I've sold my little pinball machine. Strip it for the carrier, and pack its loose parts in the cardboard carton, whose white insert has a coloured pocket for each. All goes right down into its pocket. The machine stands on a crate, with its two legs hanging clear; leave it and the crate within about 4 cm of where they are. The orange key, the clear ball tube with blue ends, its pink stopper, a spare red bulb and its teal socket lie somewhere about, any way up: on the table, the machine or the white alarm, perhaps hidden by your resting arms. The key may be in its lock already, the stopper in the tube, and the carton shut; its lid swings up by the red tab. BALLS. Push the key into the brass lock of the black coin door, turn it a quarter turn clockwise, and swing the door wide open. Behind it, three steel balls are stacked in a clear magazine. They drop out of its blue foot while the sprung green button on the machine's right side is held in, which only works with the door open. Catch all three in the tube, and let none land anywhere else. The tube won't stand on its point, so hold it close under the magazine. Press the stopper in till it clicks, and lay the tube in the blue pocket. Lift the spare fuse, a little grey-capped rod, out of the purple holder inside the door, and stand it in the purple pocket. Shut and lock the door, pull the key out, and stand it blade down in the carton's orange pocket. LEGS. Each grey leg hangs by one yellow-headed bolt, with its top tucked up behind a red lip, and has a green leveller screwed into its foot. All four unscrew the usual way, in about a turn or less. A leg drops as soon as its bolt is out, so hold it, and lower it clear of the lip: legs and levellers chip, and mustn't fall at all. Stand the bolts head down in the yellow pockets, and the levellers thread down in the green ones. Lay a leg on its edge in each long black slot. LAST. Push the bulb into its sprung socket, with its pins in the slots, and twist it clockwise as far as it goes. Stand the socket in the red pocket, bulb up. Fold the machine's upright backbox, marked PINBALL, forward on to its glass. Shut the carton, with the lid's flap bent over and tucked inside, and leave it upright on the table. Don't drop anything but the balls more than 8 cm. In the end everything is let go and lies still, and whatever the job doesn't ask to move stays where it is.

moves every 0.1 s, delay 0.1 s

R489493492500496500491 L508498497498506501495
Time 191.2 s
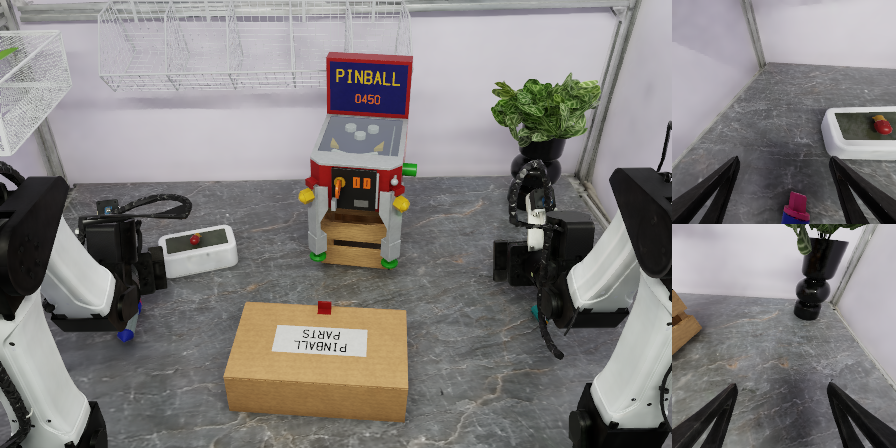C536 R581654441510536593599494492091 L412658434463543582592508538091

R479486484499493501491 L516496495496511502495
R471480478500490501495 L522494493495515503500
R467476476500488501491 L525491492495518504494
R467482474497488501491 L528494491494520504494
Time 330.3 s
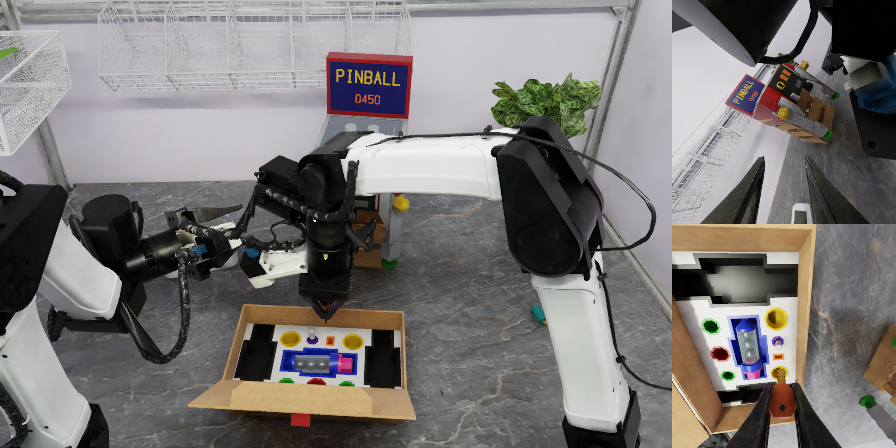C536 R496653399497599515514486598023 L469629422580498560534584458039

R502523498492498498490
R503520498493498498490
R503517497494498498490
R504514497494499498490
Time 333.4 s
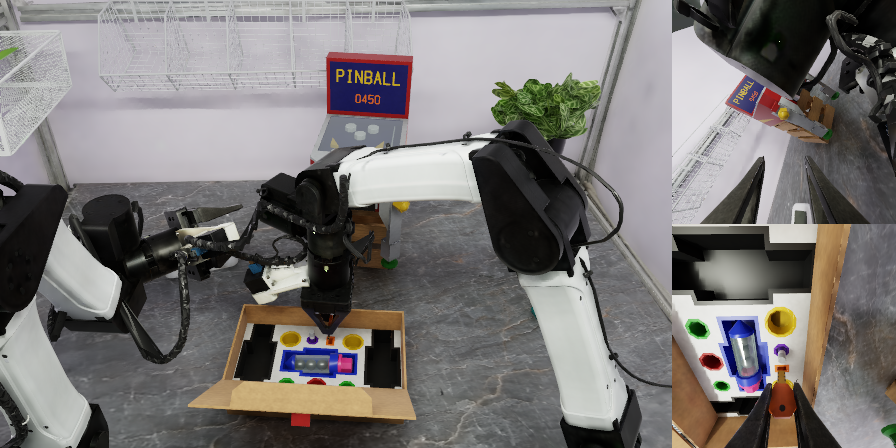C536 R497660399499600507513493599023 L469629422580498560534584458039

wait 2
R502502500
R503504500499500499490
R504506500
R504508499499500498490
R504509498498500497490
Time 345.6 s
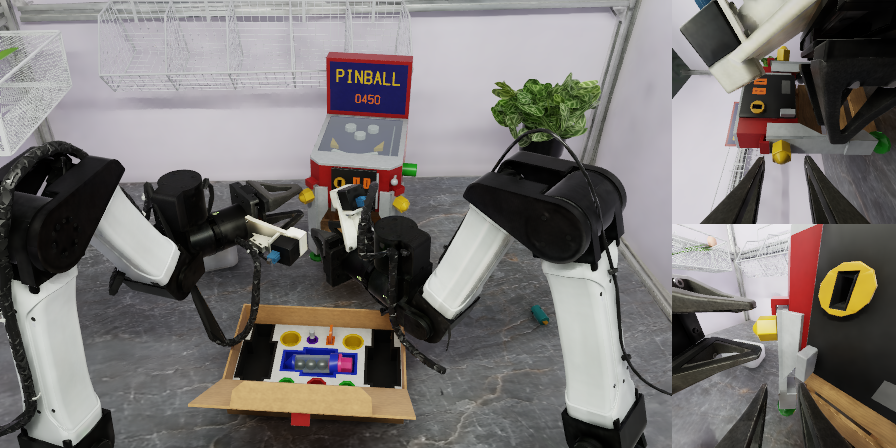C536 R494640436447504585585504553032 L488629437581498559505600496039

R497506507 L505498504
R497506507 L505498504
R497506507 L504499505
R498507507 L502500503
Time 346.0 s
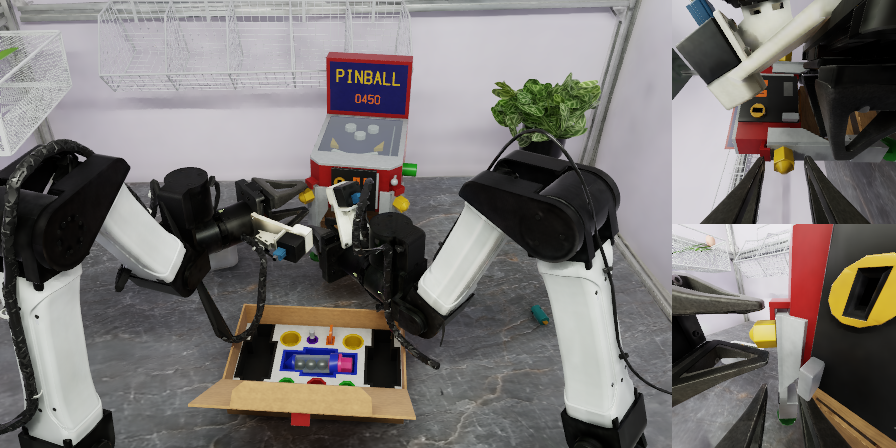C536 R493640438447504585585504553032 L490628438581498559505600497039

R498507507
R498507507
R499506505
R500506503
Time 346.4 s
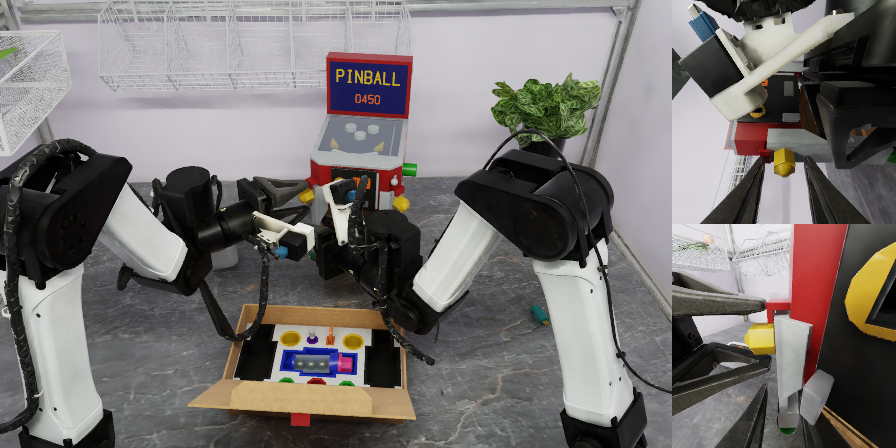C536 R492640439447504585585504553032 L490628438581498559505600497039

R501506502
R501506501
R501506501
R501506501
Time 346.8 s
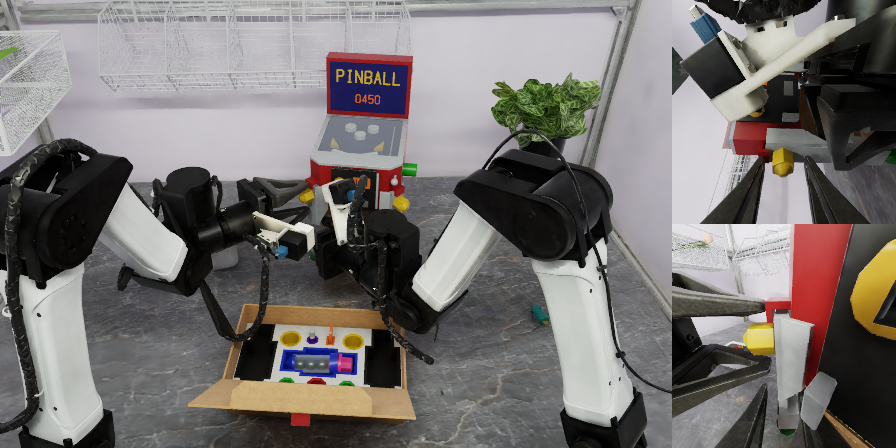C536 R492640440447505585585504553032 L490628438581498559506600495039

R501505501
R501503501
hold
hold
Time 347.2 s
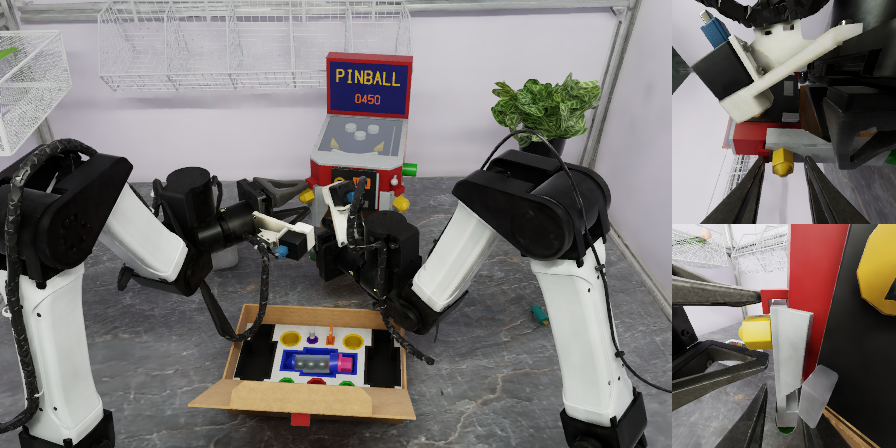C536 R492642440447506584585504553032 L490628438581498559506600495039

hold
R500500500500500499468 L500499500501500500472
R500500500500500499468 L500499500501500500472
R500500500501500500487 L500500500500500500485
R501500500500500500493 L500500500500500500492
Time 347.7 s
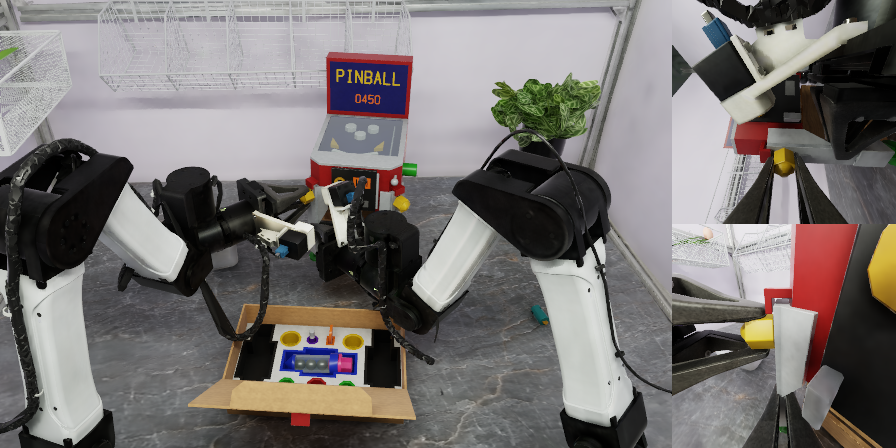C536 R492642440446506584584503554008 L490628438581497559507600496020

R501500500500500500493 L500500500500500500492
R501500500500500500493 L500500500500500500493
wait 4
L500500500481501487490
L499500500463502474490
L499500499447502463490
L499500499439502457490
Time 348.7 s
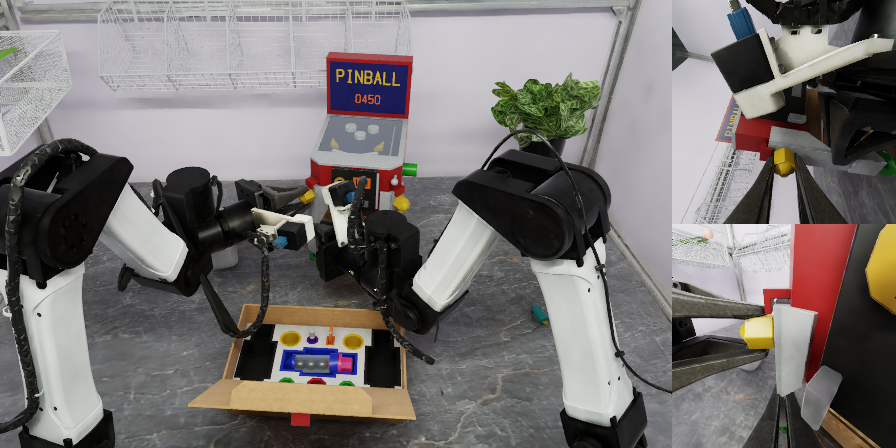C536 R492642440446506584584503554008 L490628438580498560519596478020

L498500500435502454490
L499500499433502453490
L499500499432502452490
L498500500431502452490
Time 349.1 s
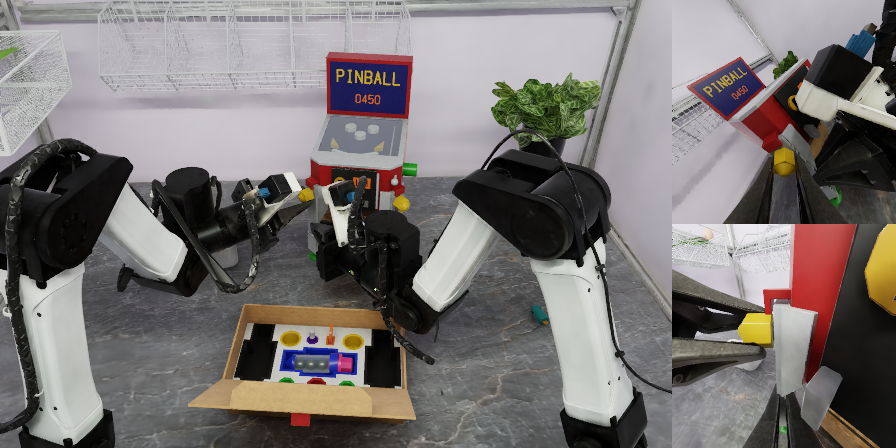C536 R492642440446506584584503554008 L491628437580499560552551431020

L498500500431502452490
L498500500431502452490
L498500500431502452490
L498500501431501452490
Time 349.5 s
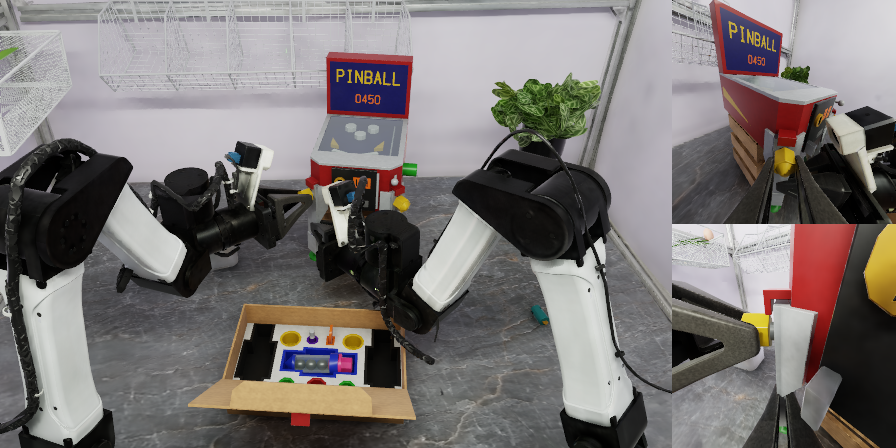C536 R492642440446506584584503554008 L491627436581501558555465424020

L498500501431501452490
L497500501431501453490
L497500501431501453490
L497501501431501453490
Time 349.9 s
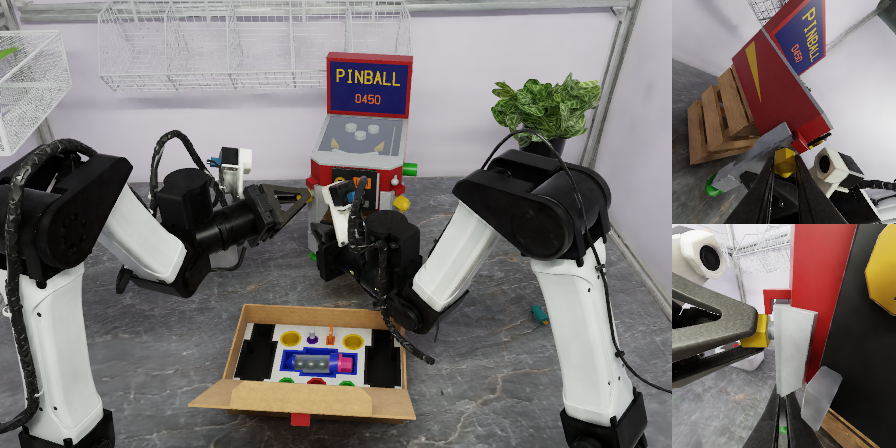C536 R492642440446506584584503554008 L491626436582501557529413461019

L497501501431501453490
L497501500430501453490
L498501501449500466523
L498501501468500479523
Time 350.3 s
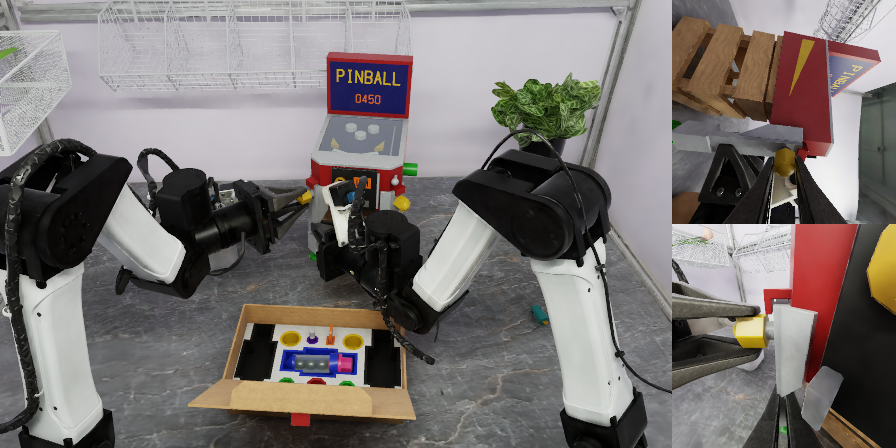C536 R492642440446506584584503554008 L490626437583501556486404522022

L498501501483499490516
L499500500492499495500
L499500500496499498500
hold
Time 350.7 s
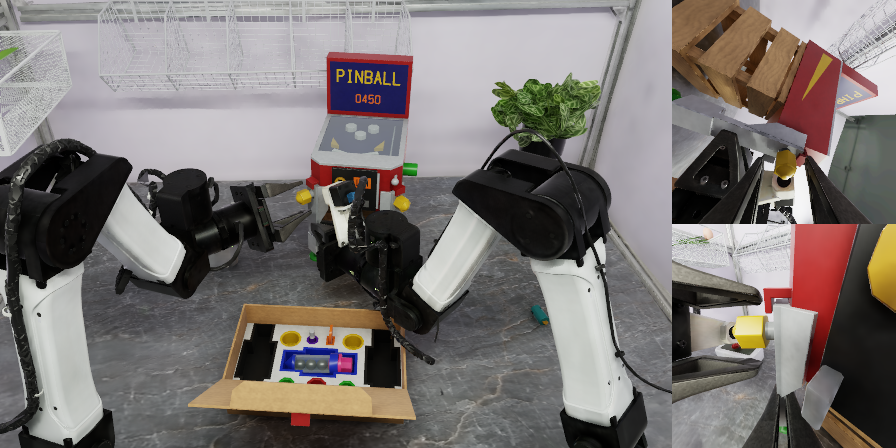C536 R492642440446506584584503554008 L490626438583501556473413541041

L499500499517499513500
L499499499535499525500
L499498498551498536500
L499497498559498541500
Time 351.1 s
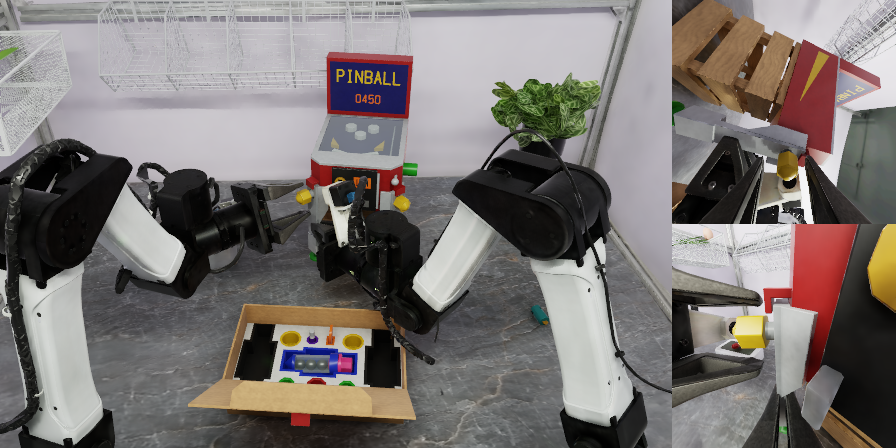C536 R492642440446506584584503554008 L490627438582502557483406528041

L499497498563498544500
L500497498565498546500
L500497498567498547500
L499497498568498547500
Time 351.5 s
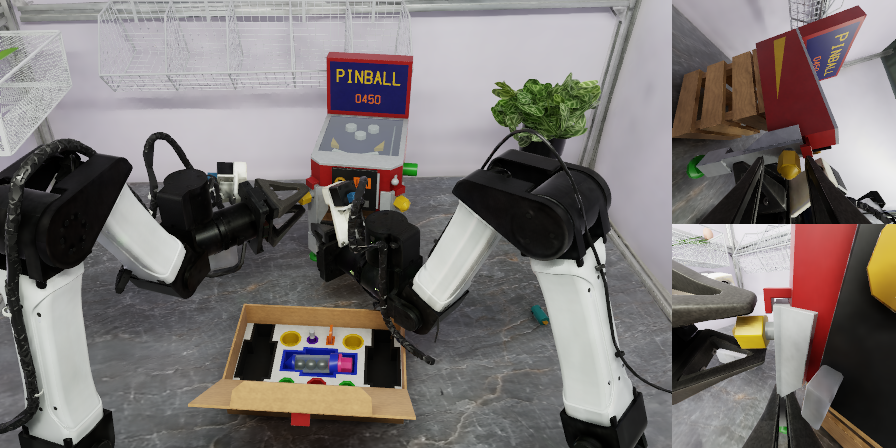C536 R492642440446506584584503554008 L490627437581503558522406474041

L499496498568498547500
L499496498568498547500
L499496498568498547500
L500496498568498547500
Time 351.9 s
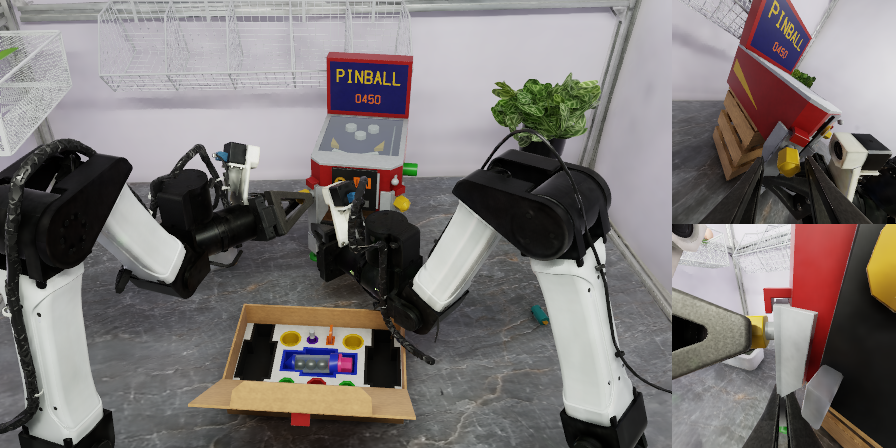C536 R492642440446506584584503554008 L490628437580502560554454429041

L499496498568498547500
L500496498568498547500
L500496498568498547500
L499496498568498547500
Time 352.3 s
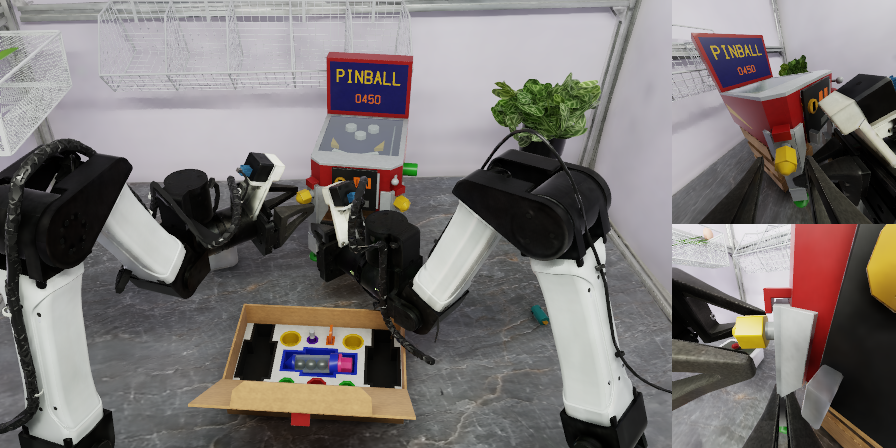C536 R492642440446506584584503554008 L490629437580501560558528423041

L499496498568498547500
L499496498568498547500
L500496498567498547500
L499496498567498546500
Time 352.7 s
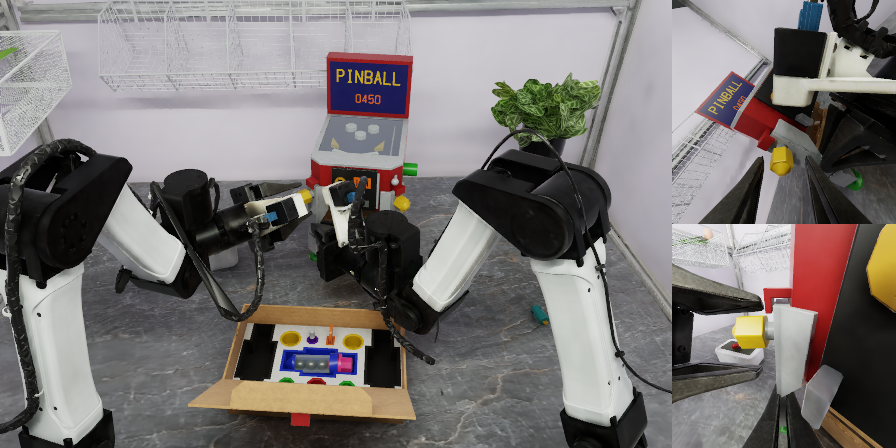C536 R492642440446506584584503554008 L490629438580499560531586460041

L499496498567498546500
L499496498567498546500
L499496498550499534500
L499496498532499522500
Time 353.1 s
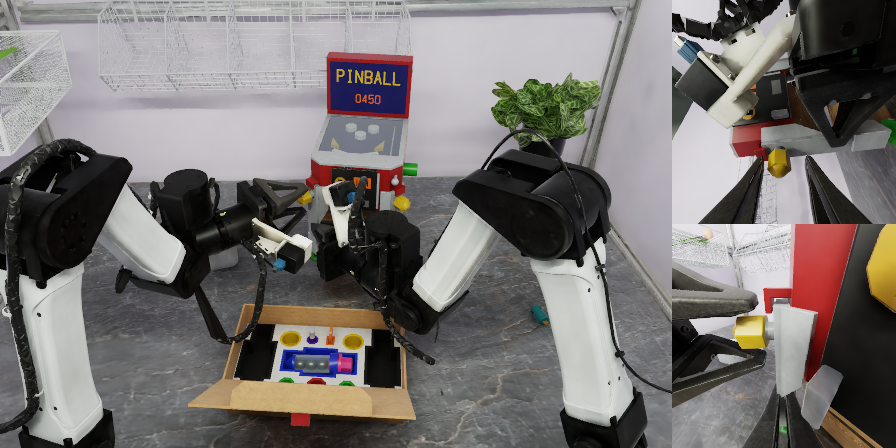C536 R492642440446506584584503554008 L489629438581498559490598518041

L499496498518500511500
L499496498510500506500
L499496498506500503500
L499496498505500502500
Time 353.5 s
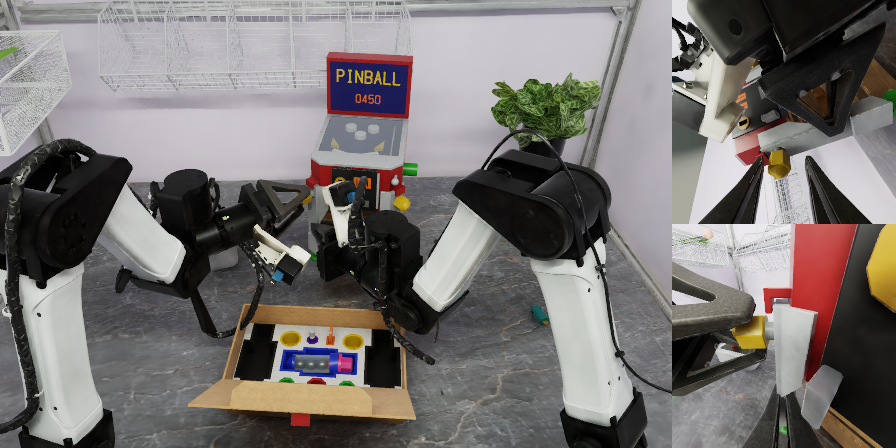C536 R492642440446506584584503554008 L489629438581498558477591535041

L499496498503500501500
L499496498
L499497499
L500498499
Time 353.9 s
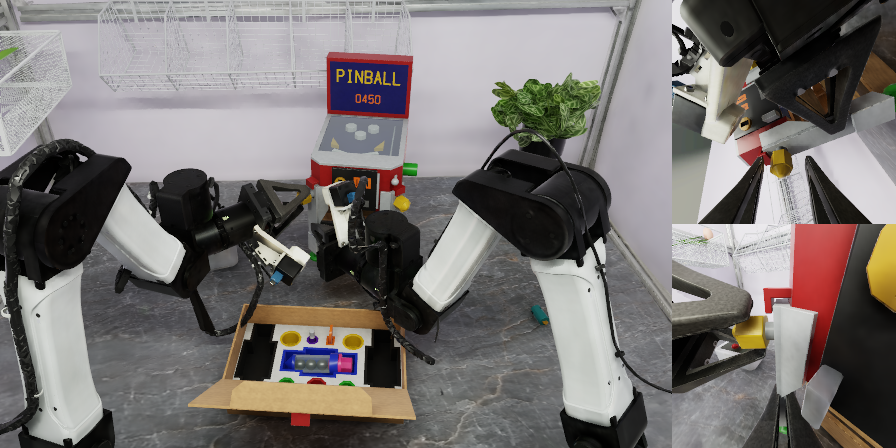C536 R492642440446506584584503554008 L489628438581497558476589538041

hold
hold
hold
L500499500500500500470
L500499500500500500470
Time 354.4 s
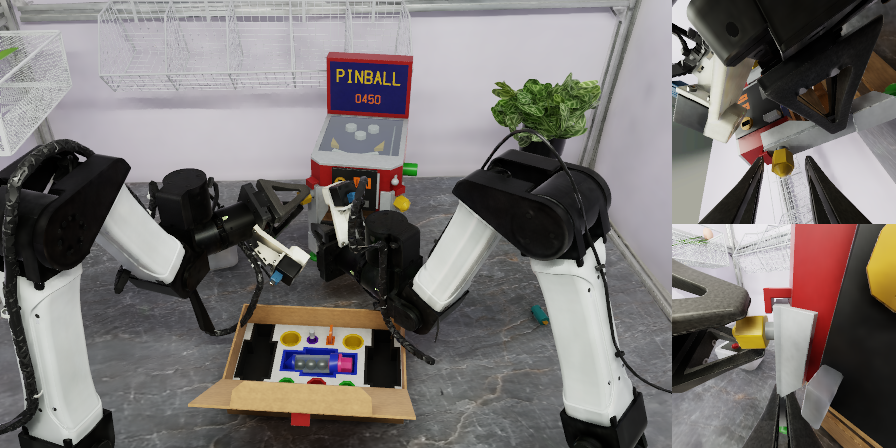C536 R492642440446506584584503554008 L489628438581497558476589538034

L500500500500500500485
L500500500499500500491
L500500500499500500491
L500500500499500500491
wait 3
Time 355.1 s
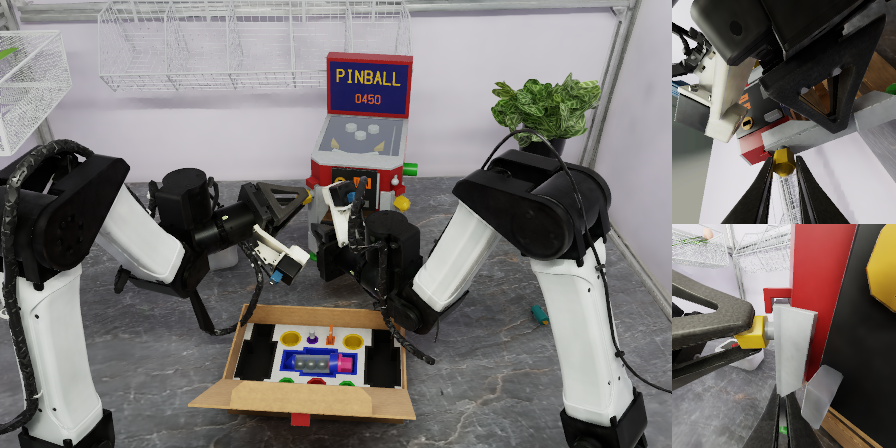C536 R492642440446506584584503554008 L489628438581497558476589538021

hold
L499501501482501487490
L499501500464501474490
L499500500450502464490
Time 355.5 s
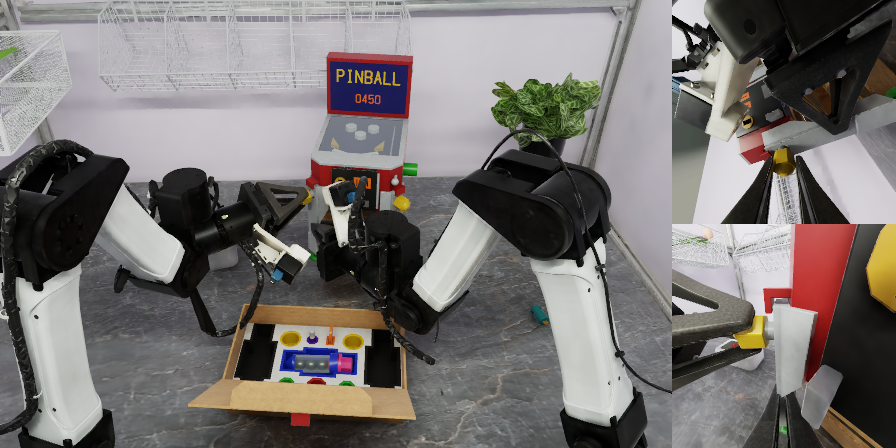C536 R492642440446506584584503554008 L489628438581497558481593531021

L500500499442503459490
L500500500438503456490
L500501500436503454490
L500500500436503454490
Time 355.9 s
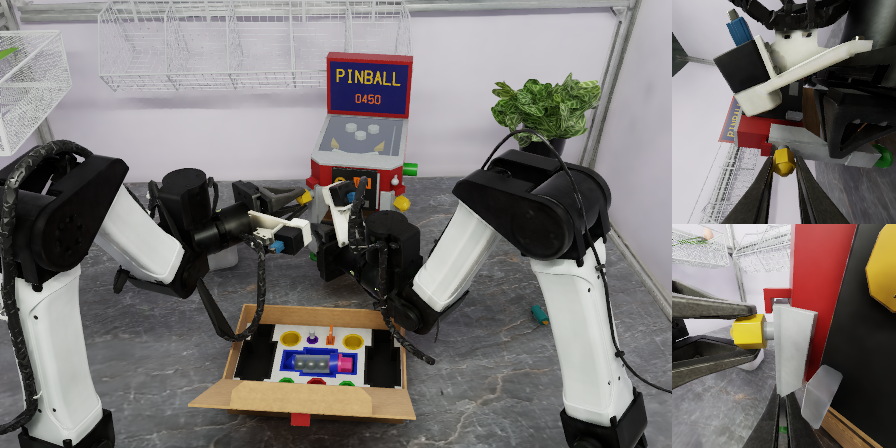C536 R492642440446506584584503554008 L489628437580498560523593472021

L500500500435503454490
L500500500435502453490
L500500500435502453490
L500500500435502453490
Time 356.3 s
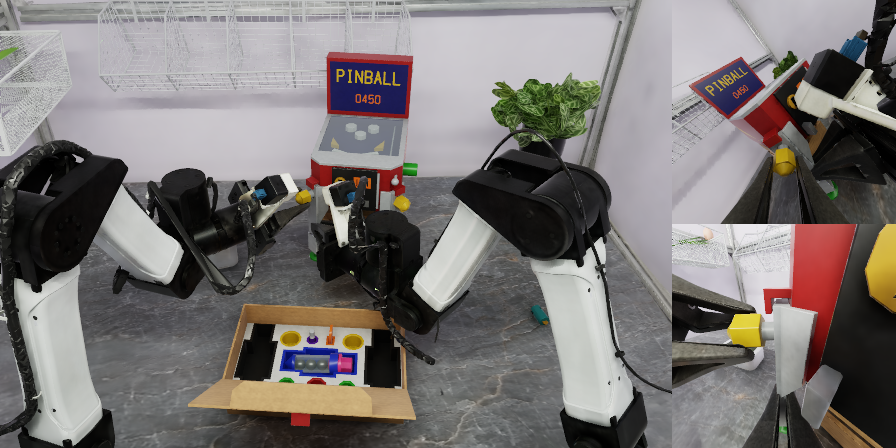C536 R492642440446506584584503554008 L490628436580500560552551431021

L499501501435502454490
L499501501435502454490
L499501501435502454490
L499501501435502454490
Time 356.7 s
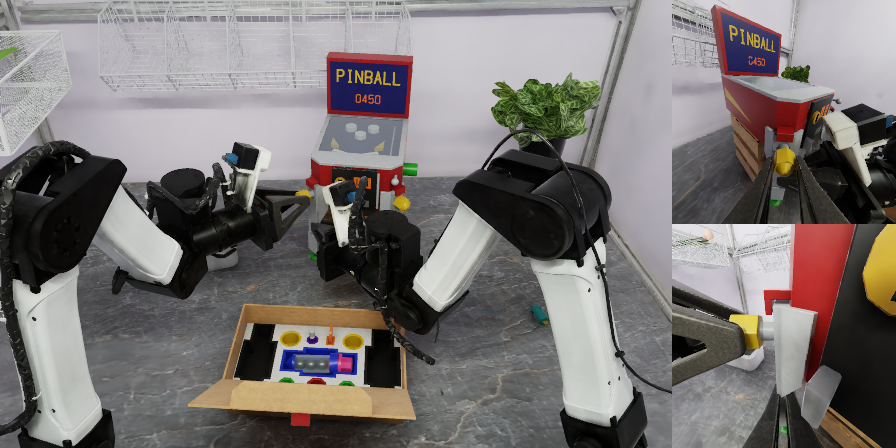C536 R492642440446506584584503554008 L490627435580502559557467424021

L499502501435502454490
L499502501435502454490
L499503501435502454490
L499503501435502454490
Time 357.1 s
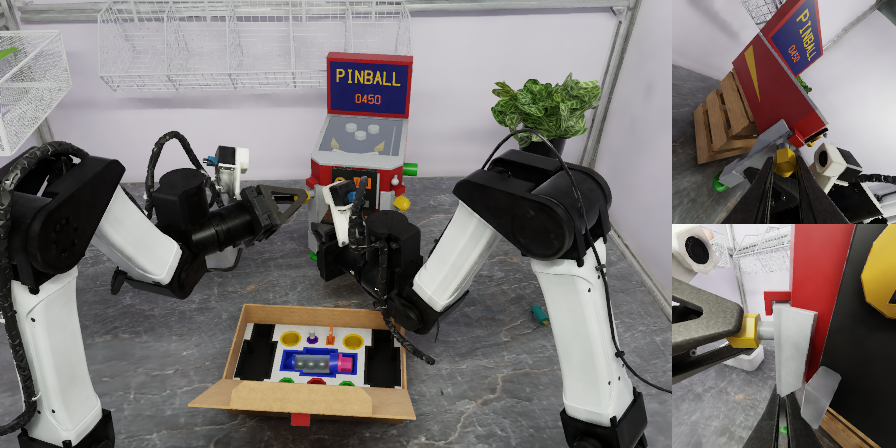C536 R492642440446506584584503554008 L489626435581502558528411465021

L499503501436503454490
L500503501453502467490
L500503501471501480490
L500503501486501490490
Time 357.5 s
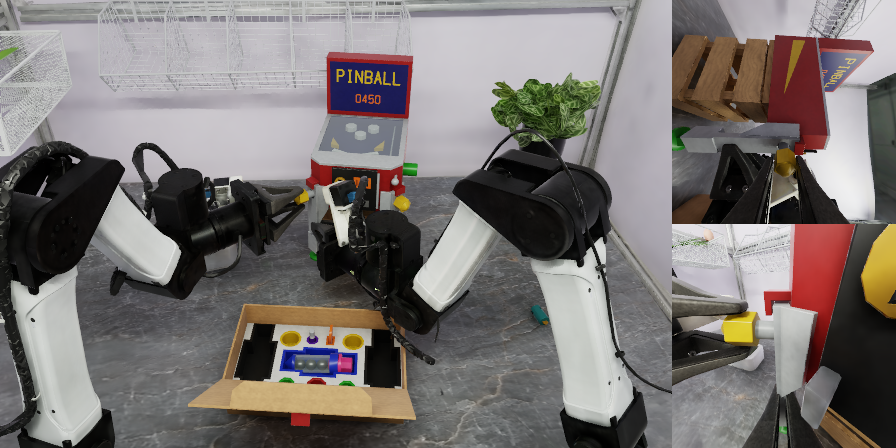C536 R492641440446506584584503554008 L489625436582502557495401510021

L500504501493501496490
L500504501497500498490
L501504501
L501503501
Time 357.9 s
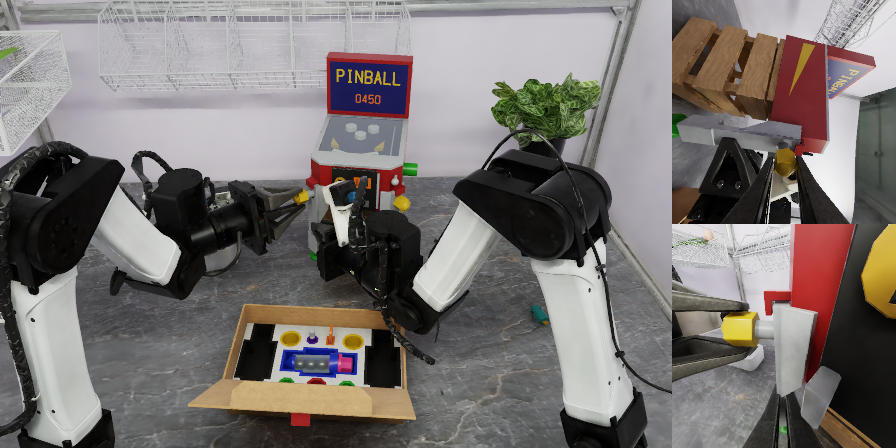C536 R492642440446506584584503554008 L489625436582501557488403519021

L500504501
L500503501
L500503501
L501503501
L500503501
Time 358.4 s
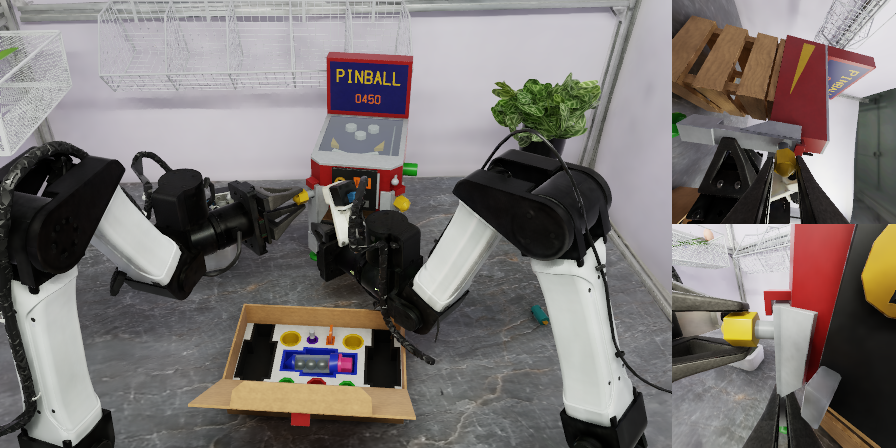C536 R492642440446506584584503554008 L489625436582501557488403519021

L500503501
L497503501
L495503499
L492503499
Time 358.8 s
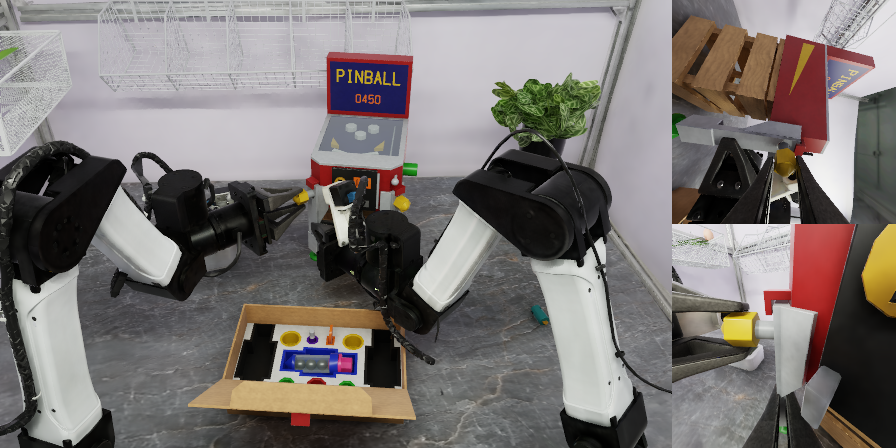C536 R492642440446506584584503554008 L489625436582501557488403519021

L492503499
L490503497
L489503495
L489502495
L488502495
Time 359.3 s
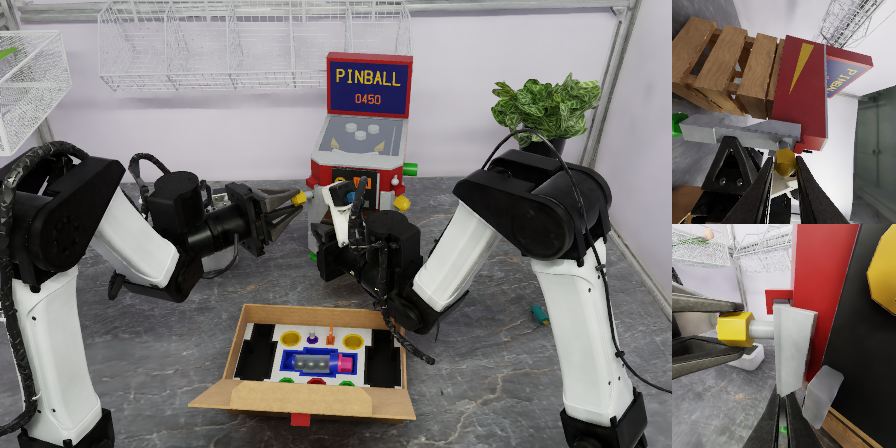C536 R492642440446506584584503554008 L488625435583500556488402518021

L487502494
L488502494
L487502494
R500494501502501502493 L489496494
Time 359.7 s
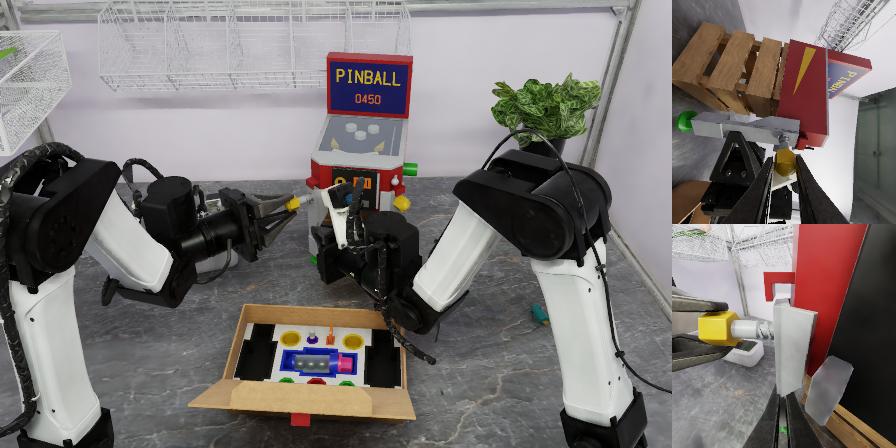C536 R492644439446510584584502554008 L485628434582502557488403521021

R500490501503501503493 L491492494
R500490501503501504493 L493491496
R500490502503501504493 L495492497
R501490502503501503493 L497492497
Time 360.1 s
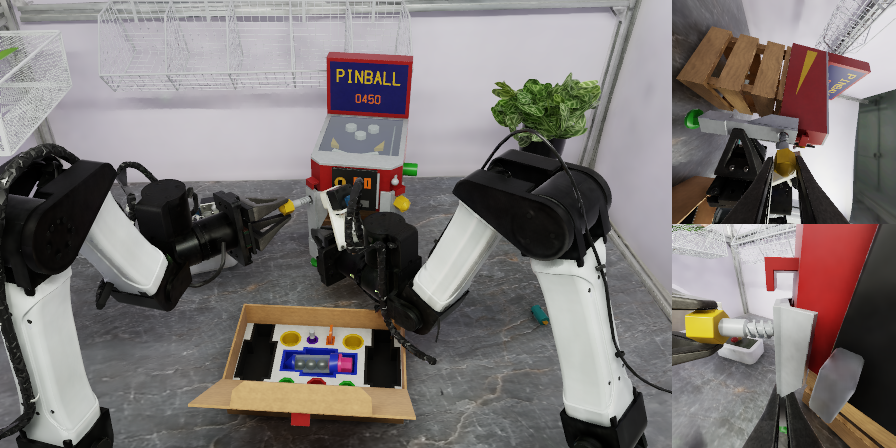C536 R492644439446510584584502554008 L483628433582502557488403521021

R500491501503501503493 L497492497
R500493501503500503493 L497492497
R500495501 L498493497
R500498501 L499496498
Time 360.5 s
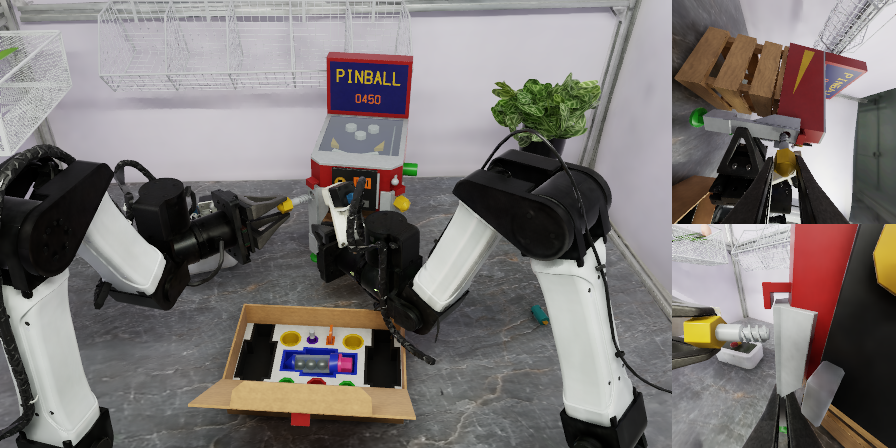C536 R492642440446506584584503553008 L482626433582501557488403519021

hold
hold
hold
hold
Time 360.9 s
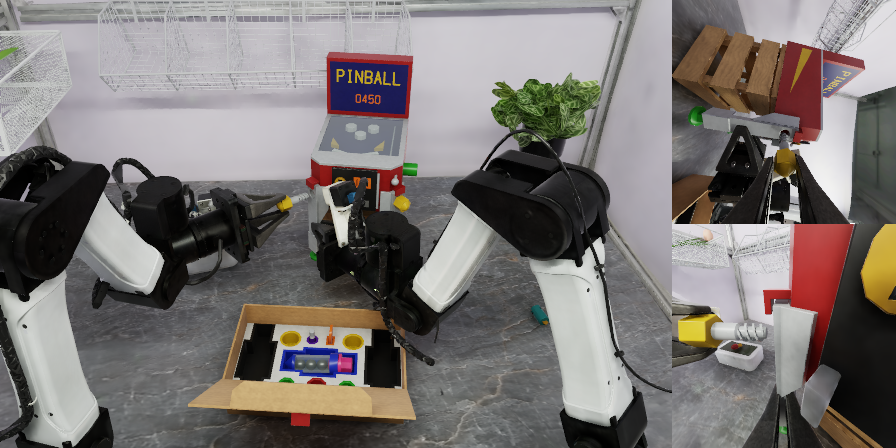C536 R492642440446505584584503554008 L483626432582501557488403520021

R499506500498500498493
R499510500497500497493
R498513499496499496493
R497516498495499495493
R496517497495499495493
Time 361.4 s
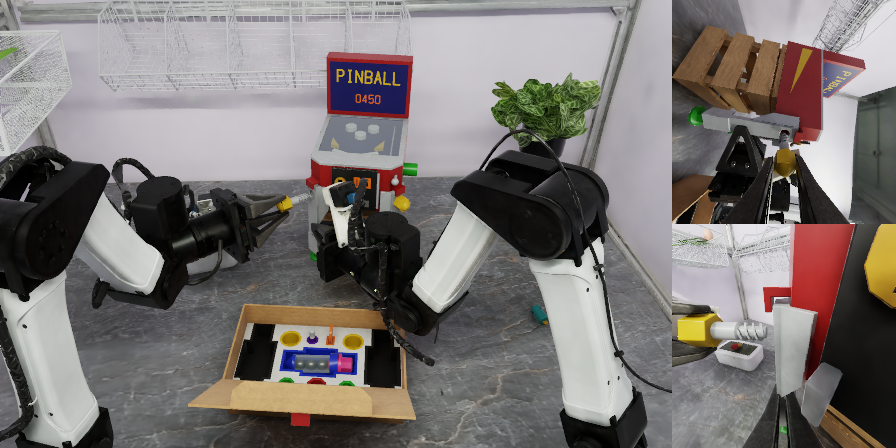C536 R492642440446506584584503554008 L482626432582501557488403519021

R496515497495499495493
R496515498496499496493
R497518499496499496493
R497519499496499496493
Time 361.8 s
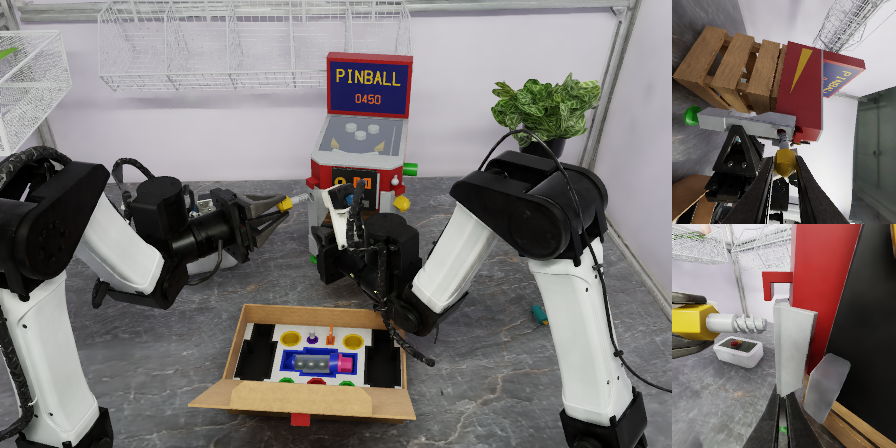C536 R492644440446507584584503554008 L482626432582501557488403519021

R497516499497500497493
R497511499497500498493
R498507500
R498505500
